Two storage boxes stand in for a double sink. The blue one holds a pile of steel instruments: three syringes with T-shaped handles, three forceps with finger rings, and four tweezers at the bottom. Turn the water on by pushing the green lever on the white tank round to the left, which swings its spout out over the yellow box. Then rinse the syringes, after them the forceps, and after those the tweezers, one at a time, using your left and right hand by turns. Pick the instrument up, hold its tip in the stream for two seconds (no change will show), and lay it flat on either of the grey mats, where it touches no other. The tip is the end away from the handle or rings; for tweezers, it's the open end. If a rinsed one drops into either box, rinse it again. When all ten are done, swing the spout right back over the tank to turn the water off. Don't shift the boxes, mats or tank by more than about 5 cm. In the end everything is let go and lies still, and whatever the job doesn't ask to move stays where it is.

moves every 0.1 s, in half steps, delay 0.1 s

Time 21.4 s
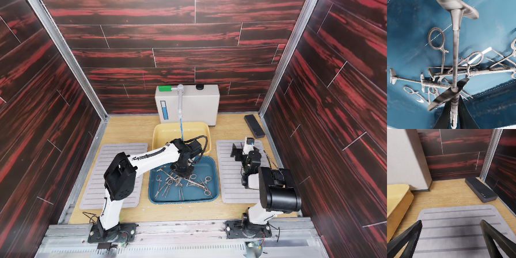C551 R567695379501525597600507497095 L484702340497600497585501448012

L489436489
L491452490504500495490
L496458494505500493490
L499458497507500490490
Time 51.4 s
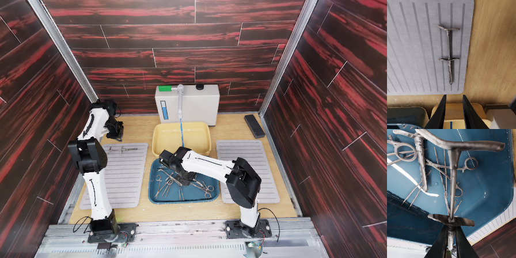C551 R496697333518597517558476578011 L394692389500600503496497600026

R494474493504498506490
R493476495504498506490
R494482498504498506490
R496490500
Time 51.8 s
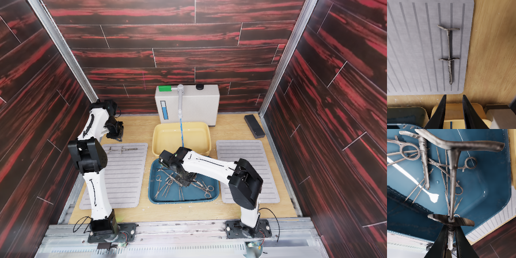C551 R496694332516597518557476578011 L394692389500600503496497600026

R497496501
hold
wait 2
R502496527504508510490 L512500477500508500500
R504488552506518522490 L525500456500518500500
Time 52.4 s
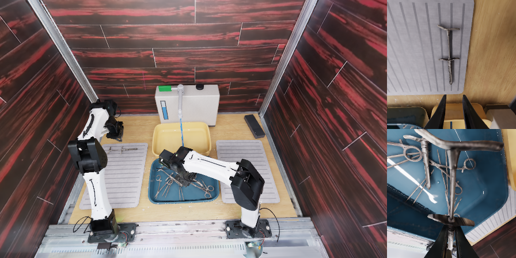C551 R496693332515597519557476578011 L394692389500600503496497600026

R505482576509526534490 L534494434500526500500
R508480590512530540490 L544470436508532501500
R504482588511528541490 L546460441514536502500
R499488584511528541490 L545464441514536502500
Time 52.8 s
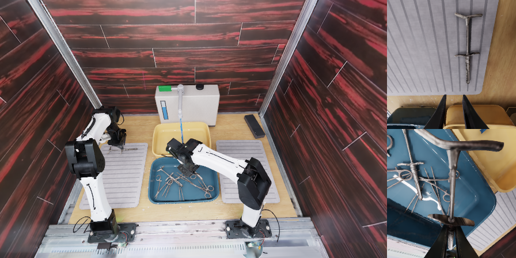C551 R497690341505597522569481570011 L398696379501600496505504600026

R497490585511528541490 L542476437511536500500
R496488587510528543490 L539482438509536499500
R495484589512528544490 L540484436508536501500
R494482591513528547490 L541482435508536501500
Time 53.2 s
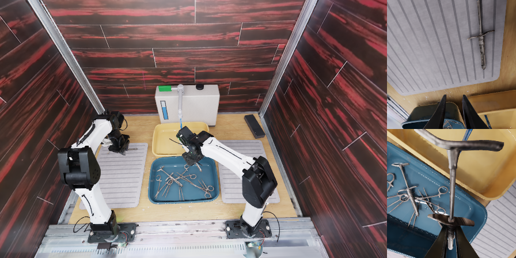C551 R499687355489596527583494556011 L406693366501600497524502597026

R489480593515530547490 L541482433509536499500
R485480593515530547490 L539482432509534499500
R481478596517530548490 L538486429506534500500
R479480597516530550490 L541488428506534500500
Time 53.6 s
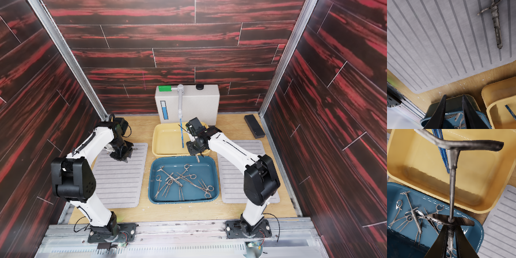C551 R500685367477591535590506543011 L412692356501600498539502592026

R476486603514530549490 L541490428504534500500
R475492605514530549490 L539490428504534500500
R470498607513530547490 L535490432504532500500
R468492608515532547490 L532492433504530502500
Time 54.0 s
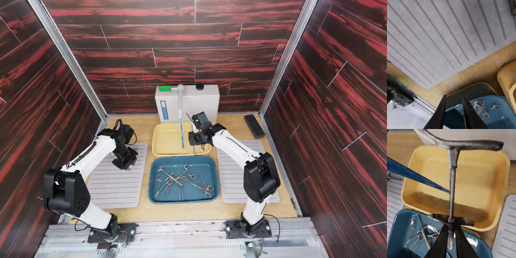C551 R498681379465582545593523529011 L419691345501600498555502584026

R473490584513522536490 L518494451502520501500
R474480582516522535490 L506496470502510501500
R477476581516520535490 L496498483
R476476583516520533490 L495498487
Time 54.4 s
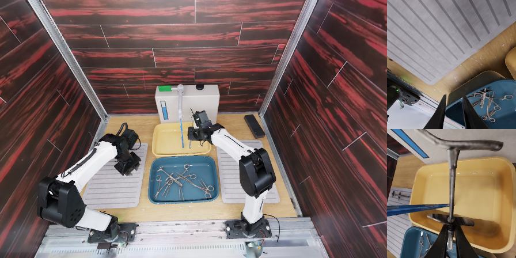C551 R495682389459574553591539517011 L424690338501600498565501576026

R483484571514516528490 L494498489
R486488564514514523490 L494496489
R487486557513512521490 L495496491
R489488556512510518490 L496498494
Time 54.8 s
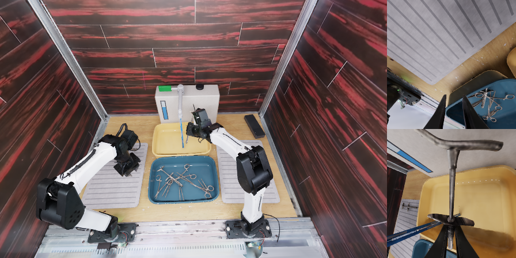C551 R493680396456568559587548511011 L424690337501600499565500576026

R490490554512510518490
R493490552513510516490
R494490550513510516490
R492490549511508515490
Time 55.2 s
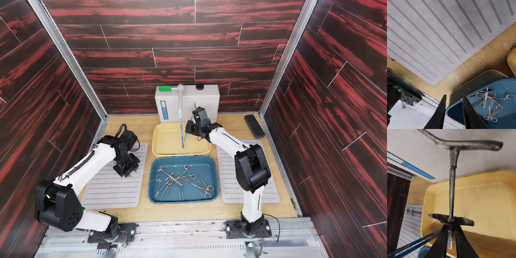C551 R491680399455564562585552508011 L423690337501600499565500576026

R494492545510508513490
R498492540511506511490
R499494534510504508490
R499494532510502507490
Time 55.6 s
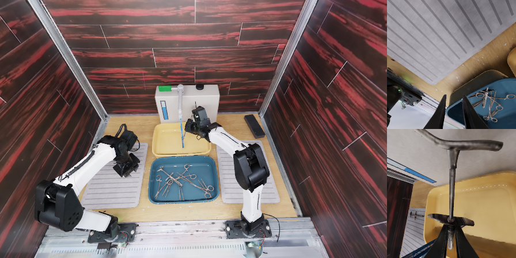C551 R491679401454562563583556506012 L423690337500600499565500576026

R500498530509502504490
R500498530509502504490
R500496526509502504490
R499494519507500503490
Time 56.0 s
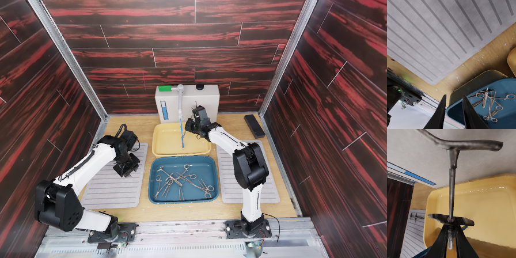C551 R491679403454561564583556506012 L423690337500600499565500576026

R496490509506500502490
R498492506
hold
hold
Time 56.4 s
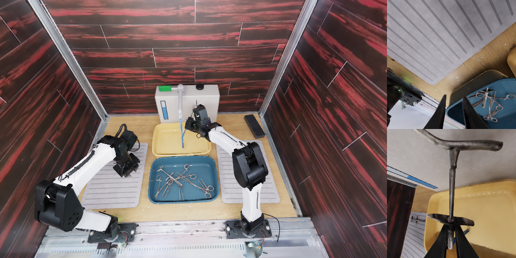C551 R491678405453558567582557507012 L423690337500600499565500576026

R499504497
R499504497
R499504497
R499504497
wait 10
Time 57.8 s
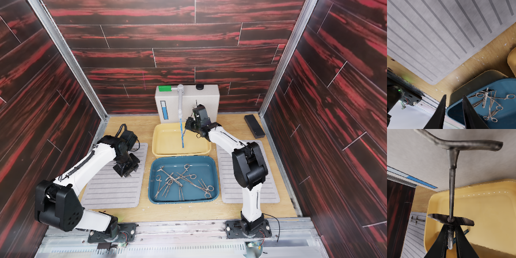C551 R491679405453559566582557507012 L423690337500600499565500576026

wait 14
R528502496492508503490
R552504494483516504490
R576504489476526505490
R592500482471532507490
R593490476470534509490
R590482471469534511490
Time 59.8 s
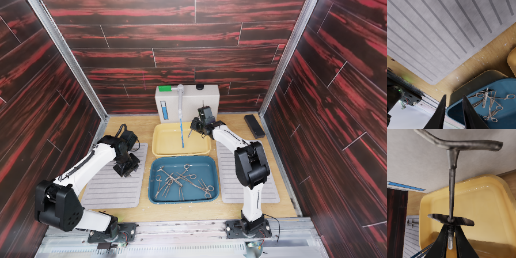C551 R501683406461566563582557491012 L423690337500600499565500576026

R591480469471534512490
R590480471471536512490
R591480469469536511490
R589480470469536511490
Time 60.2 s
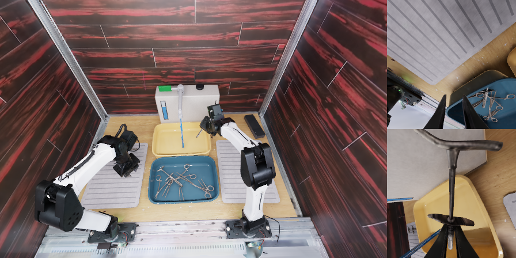C551 R515683404469575559577556468012 L423690337500600499565500576026

R588482467469534511490
R586486465467534510490
R585490462467534512490
R584494461465534511490
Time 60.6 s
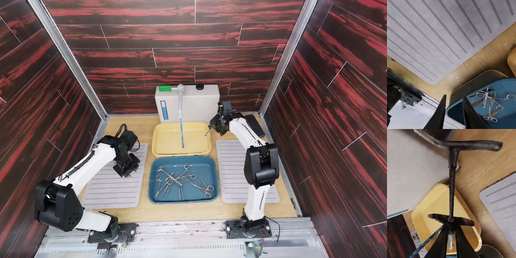C551 R528682403476581554569553451012 L423690337500600499565500576026

R584504460463534510490 L525502502
R582514459461534510490 L549502501
R580532460457536510490 L570504504
R579544457452538510490 L579506509
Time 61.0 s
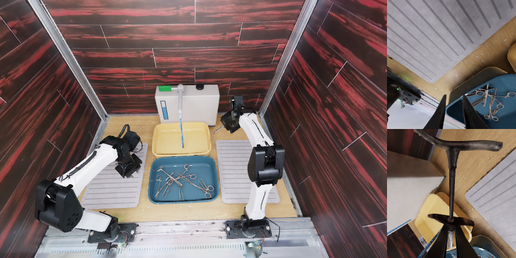C551 R542678401481586548557550434012 L426690336500600499566500575026

R572556457451538512490 L582506517500494500500
R564564455451540512490 L585506520503492499500
R554574455451540512490 L587506521504490500500
R546578458452540510490 L585508520505490498500
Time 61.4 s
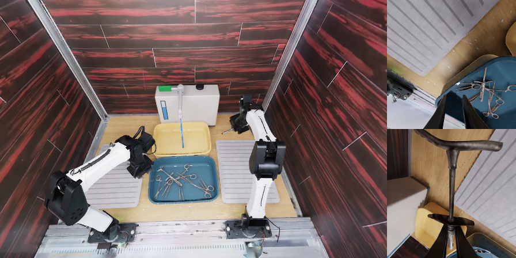C551 R555684400485593535541538417012 L438691335499600497569503573026

R535584463454538511490 L585508520503490497500
R531586463457538510490 L585510520503490497500
R526586463459538509490 L587512519503492499500
R526586463459538509490 L591514517503492499500
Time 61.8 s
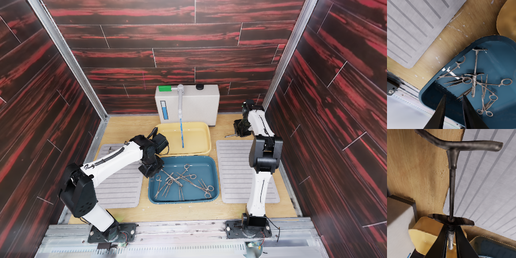C551 R563698399486597519523521405012 L452693336499600498568502573026

R522576468462536508490 L587514515503494499500
R518564468466532508490 L579514514503492497500
R510548467471526507490 L562512513503492499500
R504532465476518505490 L553512514503494499500
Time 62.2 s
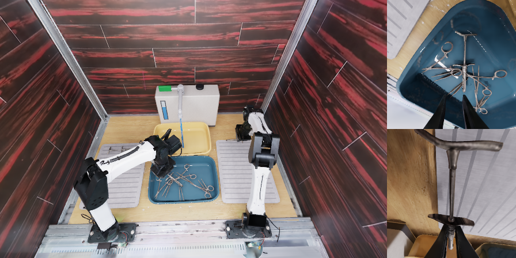C551 R567710398485599508508509401012 L464695336499600498568502574026

R501522468481514503490 L547510513
R500520470483510504490 L543510512
R500520470484508502490 L537510509
R500522470486506503490 L533510510
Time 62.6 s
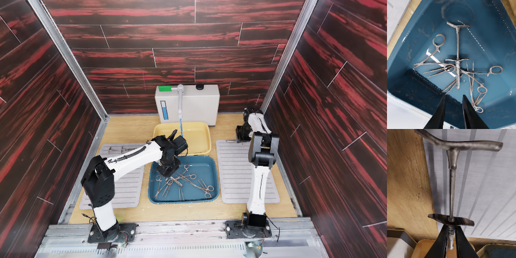C551 R567712398485599506504507400012 L470695337499600498567502574026

R500526470486506503490 L525510508
R500530470486506503490 L518508508
R500536465484506502490 L514508508
R500536465483506504490 L512506507
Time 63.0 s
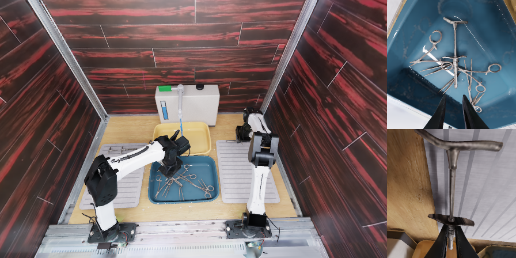C551 R567713398485599507504507400012 L472696337499600499566502575026

R500532465483506504490 L512506507
R500528465483506504490 L512506507
R500524465484506502490 L510506507
R498522462484506502490 L507504505
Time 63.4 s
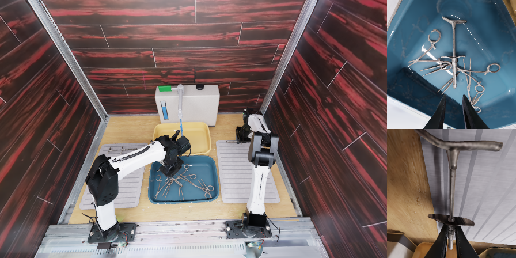C551 R567714399485599507504507400012 L473696338499600498566502575026

R498522462483506504490 L505502504
R498516469486506503490
R500506480490504502490
R498504484493502501490
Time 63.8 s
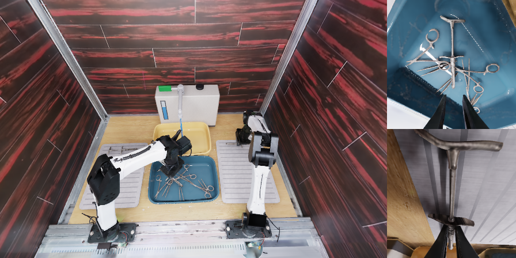C551 R567717396484599503502503400012 L473697338499600499566501575026

R497504488
R497502492
R499502493
R499502493
R499502493
R499502493
R499502493
R498502495
R498500495
R498500495
R498500495
R500500496
R500500496
R500500496
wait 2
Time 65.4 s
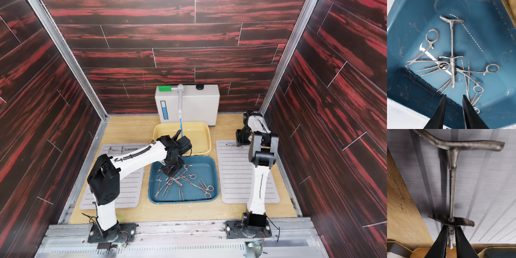C551 R567717395484599501501501400011 L473697338499600499566501575026

hold
R499500497498500499517 L503524493505498493500
R499500497498500499517 L506548485511498489500
R499498502500500500514 L507564479514498487500
R503494519507500499500 L513554486519496482500
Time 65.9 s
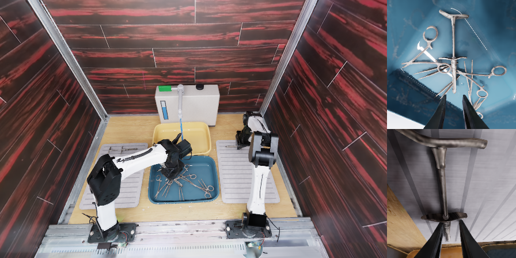C551 R567718391483598496501496400026 L473703336499600499566501575026

R503482523510500498500 L522530505522496479500
R503468523510500498500 L522520516519496482500
R503442523512500498500 L516510518513496486500
R504420521514500497500 L510508513508496490500
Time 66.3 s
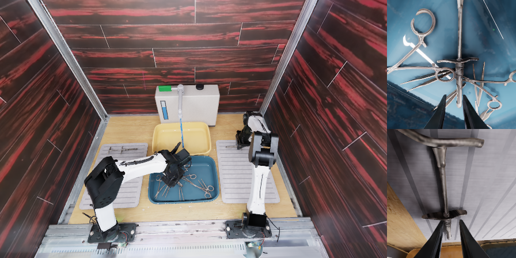C551 R567717392483598496501496400027 L474711334503600504566495575026

R501402518514500497500 L504510506505498493500
R503386514514500497500 L497514501
R503386514516500498500 L494514500
R502388510516500498500 L492518499
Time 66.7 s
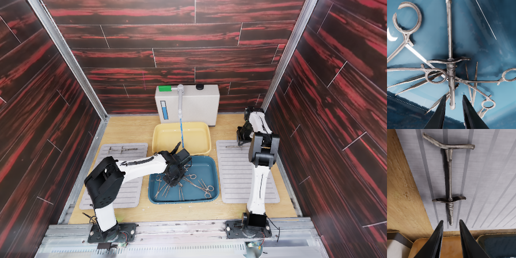C551 R567709393483598497501497400027 L476712336508599508565489575026

R500394504514500497500 L492522499
R502418505512500498500 L491528496499498502505
R502440505512500498500 L490530498
R501460503510500498500 L488524497
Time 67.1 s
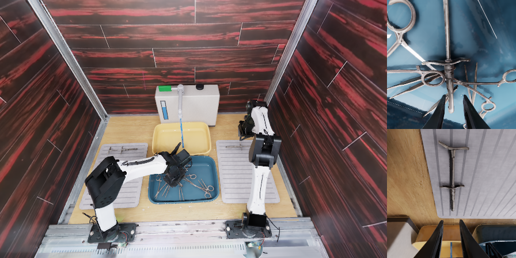C551 R567697394483599501501501400027 L477714336509599509565488575029

R502466505512500498500 L489518495
R502466510512500498500 L489512495
R502466510512500498500 L487512495
R502470510512500498500 L487512495
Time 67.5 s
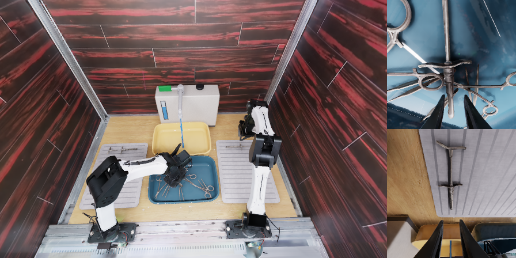C551 R567696393483599500501500400027 L477716336509599509565488575031

R502474510512500498500 L487512495
R502484510509500499500 L489508495
R502496510 L494504500
R503508508 L497500501500500500469
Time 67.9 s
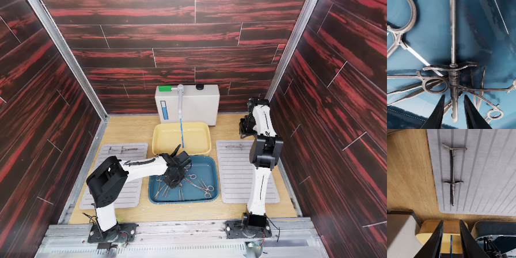C551 R567691394484599505501505400027 L476717335508599508565489575031

R502510505 L498500499500500500469
R502510505 L500500500500500500488
R501510503 L500498500500500500491
R500510500 L500498500500500500491
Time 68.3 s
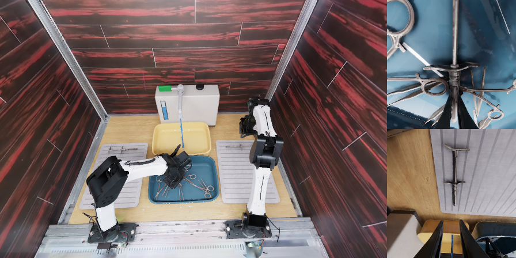C551 R567691395484598506501507400027 L476717335508599508565489575010

R500510500 L500498500500500500491
R501508498
R499508497
R501508498 L499486497
R499508497 L497472497
R499508497 L497450497
R499508497 L497426497
R499508497 L502404501
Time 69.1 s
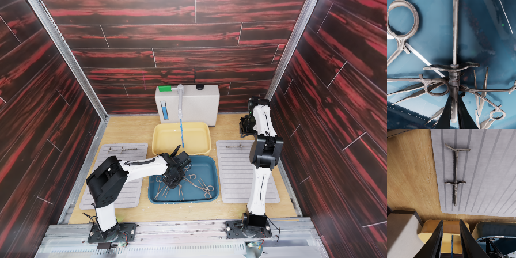C551 R567691395484598507501507400027 L475717335506600507565491576010

R499506497 L502398501
R499504497 L500408500
L495424496
L495442496
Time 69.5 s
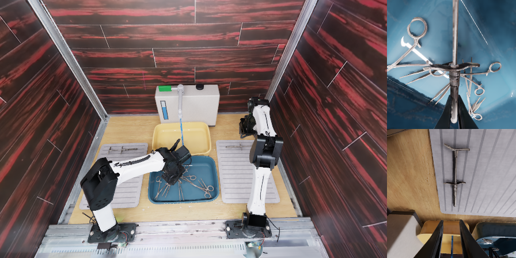C551 R567692395484598506501506400027 L476705335507599508565490576010

L497448497
L499448497
L502446501
L504446502504500495491
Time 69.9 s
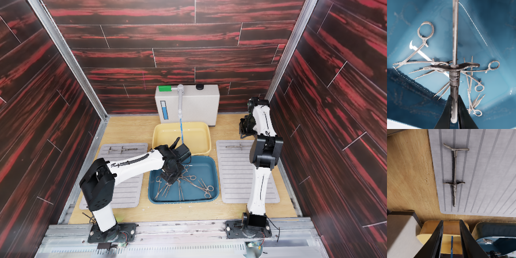C551 R567692394484598505501506400027 L475702335505600506565492576010

L504446502505500493491
L504448502505500493491
L502448501505500493491
L504454502505500493491
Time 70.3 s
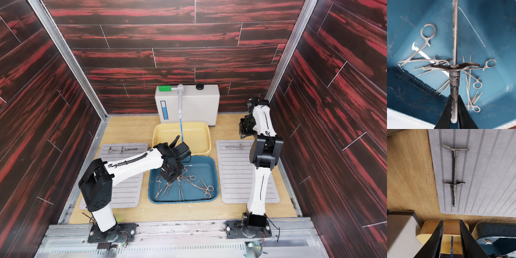C551 R567692394484598505501506400027 L474699335505600506565492576010

L506460502505500493491
L506464502504500495491
L506466502505500493491
L506466502505500493491
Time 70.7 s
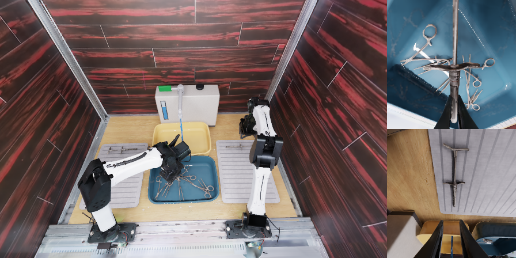C551 R567692394484598505501506400027 L474697334504600506565493576010

L506470502505500493491
L506472502505500493491
L506480502
L502490501
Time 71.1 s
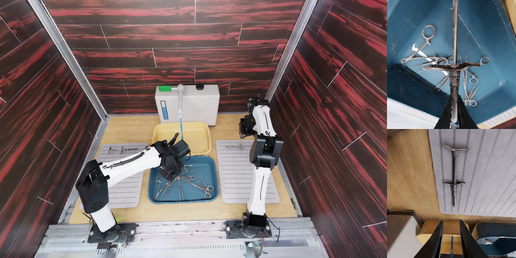C551 R567692394484598505501506400027 L475694335507599508564489576010

hold
hold
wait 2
R492498477501488498500 L501500524509492499491
R486498455501478498500 L499498549520486500491
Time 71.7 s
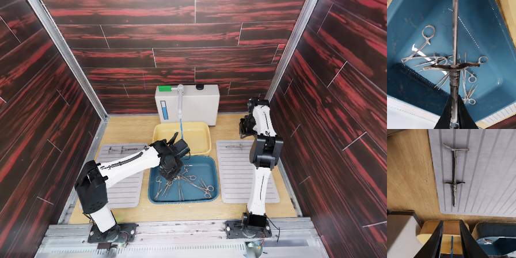C551 R567692394484598505501506400027 L475693335507599508564489576010

R479488437505466498500 L499496575529478497491
R478462439516460498500 L501494591536474496491
R474450443523454497500 L498492603541470496491
R469456444521452496500 L498494608543470496491
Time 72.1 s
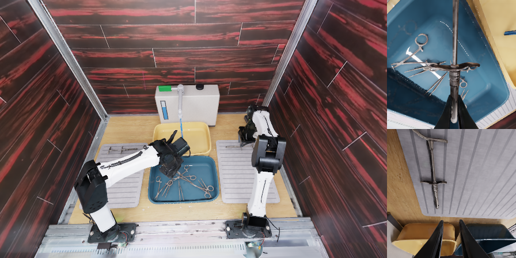C551 R565697383482598497511499401027 L475692340507598518559482578010

R469468444519450497500 L497494610545468497491
R471476440517450496500 L497498610545468497491
R474478439515450495500 L496502611544468499491
R474474437515450495500 L496506613542468498491
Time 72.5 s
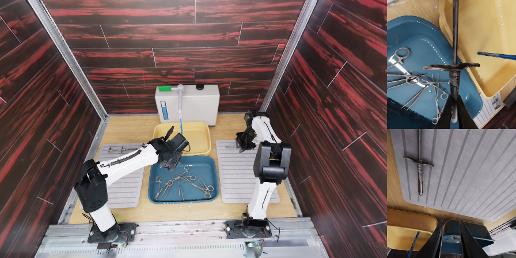C551 R560694370482598497534504406027 L474689354505592540546463581010

R476474438517450496500 L496506613542468498491
R477476436515452495500 L496500613545468497491
R478478434515452495500 L496496613545468497491
R478480434513452495500 L496494613546468498491
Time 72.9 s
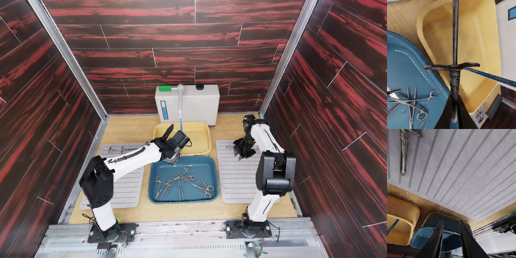C551 R556693357482598497553507416027 L473690367499583556535448578010

R477482432513450495496 L495494615546466498491
R478484434513452495500 L492494612545468497491
R486484457511464494500 L492496586536474498491
R490486463510468496500 L490496574531478498491
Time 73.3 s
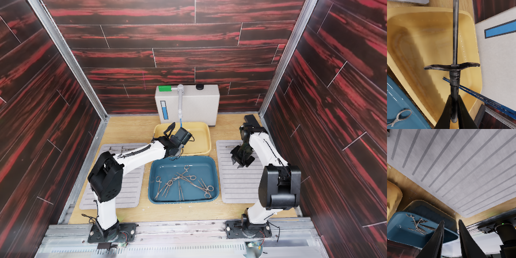C551 R552692347483598496569509428024 L474689379492573568525435572010

R491488466509470495500 L493496564529480499491
R491490459507470494500 L495500563527482498491
R492486466509474495500 L492504555522484500491
R495486472508478497500 L491508542515488500491
